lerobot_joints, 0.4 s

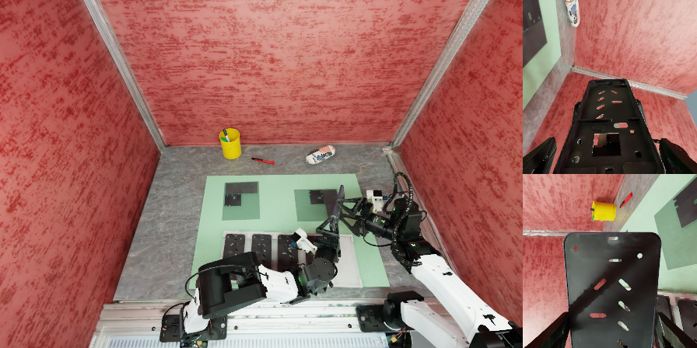R joints 4 55 26 5 -43 69, 285 -176 193, 63 71 -31, -14 -29 -95, 74. L joints -77 114 54 63 -51 -104, 228 -139 188, 89 -46 2, 11 26 96, 94. Camera -86 87 883, 61 -1 -79, -4 -100 -2
{"right_j1.pos": 3.5, "right_j2.pos": 54.8, "right_j3.pos": 26.5, "right_j4.pos": 4.6, "right_j5.pos": -43.1, "right_j6.pos": 69.2, "right_grip.pos": 78, "left_j1.pos": -77.5, "left_j2.pos": 113.7, "left_j3.pos": 54.1, "left_j4.pos": 62.5, "left_j5.pos": -50.7, "left_j6.pos": -104.1, "left_grip.pos": 99}

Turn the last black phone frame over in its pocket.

{"right_j1.pos": 3.7, "right_j2.pos": 55.0, "right_j3.pos": 26.2, "right_j4.pos": 6.6, "right_j5.pos": -43.0, "right_j6.pos": 69.0, "right_grip.pos": 71, "left_j1.pos": -79.4, "left_j2.pos": 112.0, "left_j3.pos": 50.8, "left_j4.pos": 64.9, "left_j5.pos": -52.7, "left_j6.pos": -104.0, "left_grip.pos": 100}
